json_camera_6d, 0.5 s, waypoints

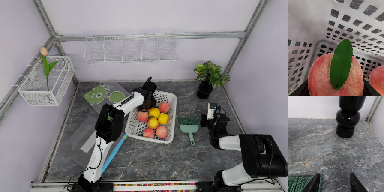R 374 108 928, 6 -45 89, 100 0 -6, 51. L 25 71 1015, 13 31 94, 98 -20 -6, 68. Camera 875, -1 -64 -77
{"right": {"position": [0.374, 0.108, 0.928], "rotation": [-0.030, -0.895, -0.446, 0.998, -0.002, -0.064], "gripper": 0.051}, "left": {"position": [0.025, 0.071, 1.015], "rotation": [-0.173, -0.929, 0.326, 0.977, -0.204, -0.064], "gripper": 0.068}}

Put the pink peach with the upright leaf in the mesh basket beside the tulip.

{"right": {"position": [0.374, 0.107, 0.928], "rotation": [-0.030, -0.895, -0.446, 0.998, -0.002, -0.064], "gripper": 0.050}, "left": {"position": [-0.009, 0.011, 0.895], "rotation": [-0.166, -0.933, 0.319, 0.978, -0.198, -0.071], "gripper": 0.045}}
